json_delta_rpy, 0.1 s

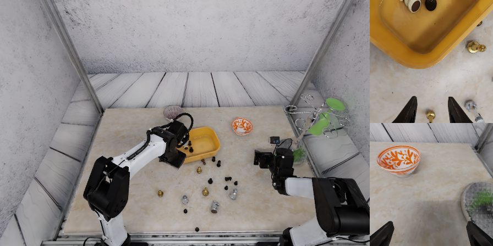R 392 -319 81, 88 -7 -48, -5 -100 5, 96. L 328 106 100, 17 -11 -98, -52 -85 0, 39. Camera -122 55 887, 66 1 -76, 0 -100 -1

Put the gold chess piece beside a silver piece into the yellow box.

{"left": {"position": {"x": -19.3, "y": 11.6, "z": -5.0}, "rotation": {"roll": -0.2, "pitch": -0.4, "yaw": 0.1}, "grip": 0.46}}
